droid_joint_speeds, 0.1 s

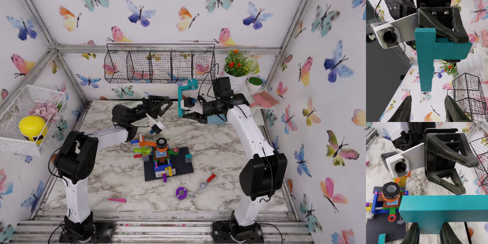R joints 12 102 104 -55 -53 -73, 381 -86 323, 19 87 -47, 92 2 40, 24. L joints -23 117 77 75 51 80, 416 -14 354, 17 -92 35, 38 -27 -88, 46. Camera -125 -75 881, 63 -1 -77, 0 -100 1

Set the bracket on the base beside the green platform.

[0.00, 0.00, 0.00, 0.00, 0.00, 0.00, 1.00, 0.00, 0.00, 0.00, 0.00, 0.00, 0.00, 0.51]
